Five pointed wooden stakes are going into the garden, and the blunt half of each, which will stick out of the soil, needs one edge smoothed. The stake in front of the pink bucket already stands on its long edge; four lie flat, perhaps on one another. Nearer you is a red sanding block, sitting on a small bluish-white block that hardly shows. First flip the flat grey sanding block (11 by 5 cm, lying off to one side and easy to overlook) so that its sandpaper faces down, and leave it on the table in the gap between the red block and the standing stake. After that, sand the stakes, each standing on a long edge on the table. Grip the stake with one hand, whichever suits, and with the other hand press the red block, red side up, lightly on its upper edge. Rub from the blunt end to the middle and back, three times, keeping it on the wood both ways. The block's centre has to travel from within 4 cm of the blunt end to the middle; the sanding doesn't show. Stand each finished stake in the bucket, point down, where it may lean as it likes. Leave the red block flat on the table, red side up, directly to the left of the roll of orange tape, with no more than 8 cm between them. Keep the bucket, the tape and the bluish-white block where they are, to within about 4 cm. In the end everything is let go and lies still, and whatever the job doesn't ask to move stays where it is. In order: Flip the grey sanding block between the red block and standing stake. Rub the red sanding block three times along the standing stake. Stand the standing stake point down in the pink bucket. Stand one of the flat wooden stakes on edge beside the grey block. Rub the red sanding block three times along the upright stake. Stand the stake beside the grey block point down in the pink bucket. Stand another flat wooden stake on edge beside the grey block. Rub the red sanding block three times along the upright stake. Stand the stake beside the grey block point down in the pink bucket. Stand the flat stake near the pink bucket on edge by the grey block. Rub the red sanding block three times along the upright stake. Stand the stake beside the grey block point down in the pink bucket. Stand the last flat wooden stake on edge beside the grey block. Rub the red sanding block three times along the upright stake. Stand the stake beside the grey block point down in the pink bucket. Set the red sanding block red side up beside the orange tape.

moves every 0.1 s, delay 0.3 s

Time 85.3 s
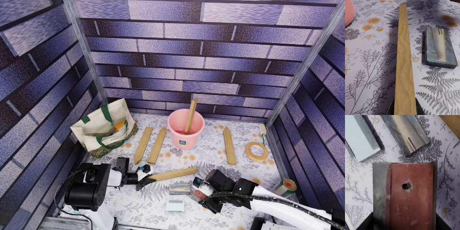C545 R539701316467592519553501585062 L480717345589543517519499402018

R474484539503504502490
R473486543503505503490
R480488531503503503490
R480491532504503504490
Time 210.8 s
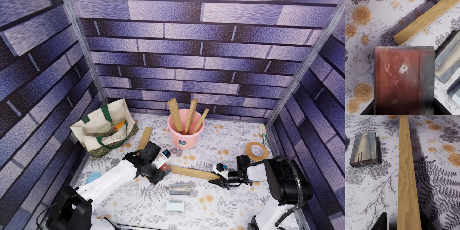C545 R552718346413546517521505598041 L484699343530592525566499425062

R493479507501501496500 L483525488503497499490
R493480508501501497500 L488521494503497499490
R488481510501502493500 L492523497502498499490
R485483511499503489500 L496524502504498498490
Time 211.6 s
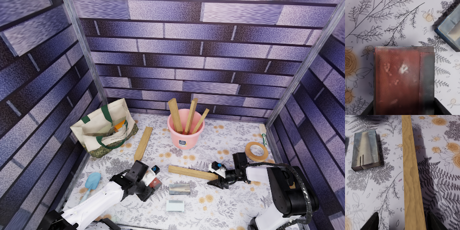C545 R548715345419557515522506597055 L472714330529592527569499428062

R470489513497504476505 L500508504
R470492511496504476500 L499507502
R470497509495504475500 L499506502499499501490
R471499507495504475500 L499505502
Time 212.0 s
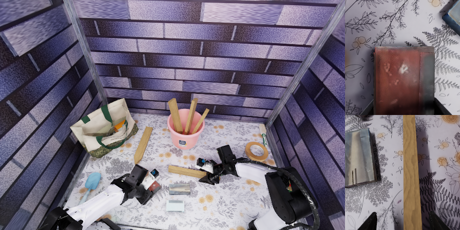C545 R537712348435575512521503598060 L471719329530591528570499428062

R471500508496504476500 L499504502
R471501507496504476500 L499503502
R470503507496503477500 L498503501
R470503506497502479500 L498503501
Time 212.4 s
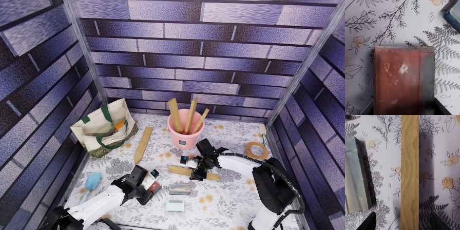C545 R525713351456590507520503598061 L471720329530591528570499428062

R473502505497502483500 L497500498498499502514
R477499504498502487500 L496498497497499502500
R481495504499501492500 L495490495496499503525
R482493504500501496500 L496482496496499502514
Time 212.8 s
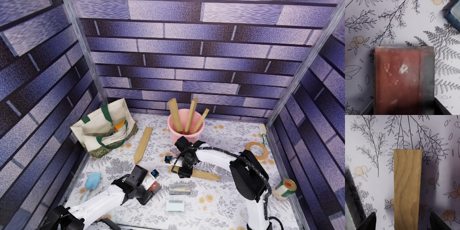C545 R513717355478598503520501598061 L471720329530591528570499428063

R487491502 L497476499498499502507
R491490501 L497477499
R494489500 L496483497
R493489500 L496488496498499502500
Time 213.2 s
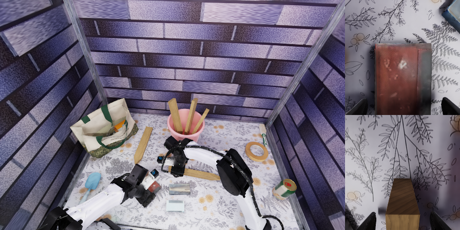C545 R507719357488599502520500598061 L471717329528592526570498428087

R492489501501500504500 L497490497
R492490501501500504500 L498489500500499501500
R493492500501500503500 L499488502
R494492500501500503500 L500487504501499500500
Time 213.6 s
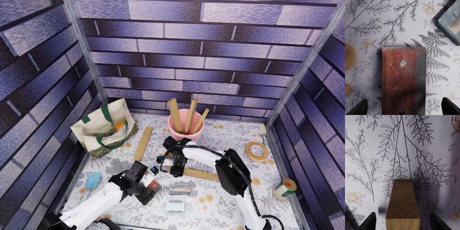C545 R507719357490599502521501598061 L471712329528592526570498428087

R495493500 L500488504502499500500
R497495500 L500490502
R498495501 L499493501
R499495501 L498494501
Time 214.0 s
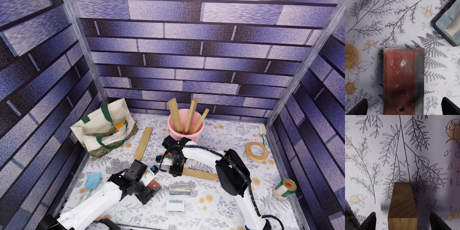C545 R506718357489599502521500598062 L471710329529592526570499428087

R499495501 L498495501
R499496502 L499495501
R499496501 L499495501
R500498501 L499496502
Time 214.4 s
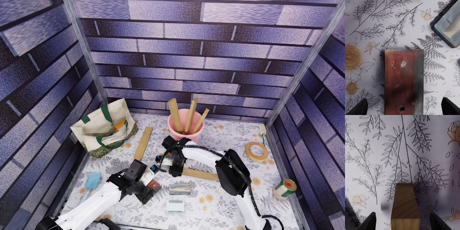C545 R506718357488599502521501598062 L471709329529592527570499428087

L498498501
L499499500
L499500500
hold
